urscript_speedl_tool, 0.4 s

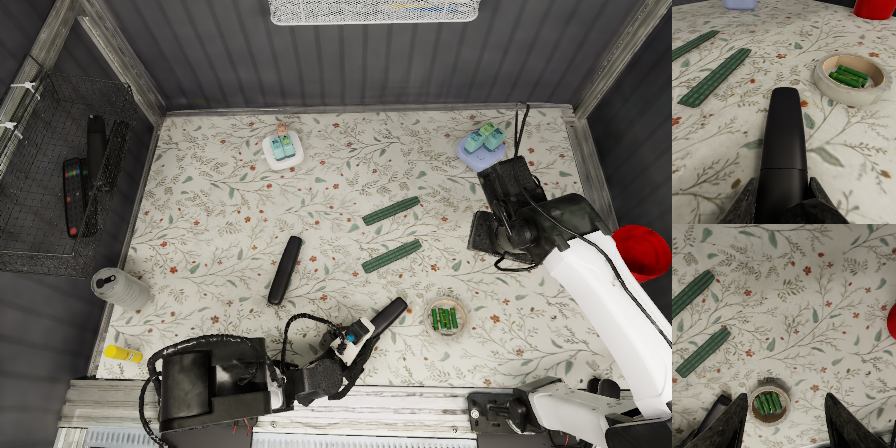R 246 677 279, 10 94 33, 96 0 -28, 55. L 12 850 143, 68 41 61, 67 0 -74, 34. Camera 868, -6 90 43, 100 6 0

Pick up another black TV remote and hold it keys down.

speedl(in_tool([0.000, 0.000, 0.000, 0.00, 0.00, 0.00]), a=5) # right
rq_move(98) # right
speedl(in_tool([0.003, -0.001, -0.001, -0.01, 0.01, 0.00]), a=5) # left
rq_move(255) # left
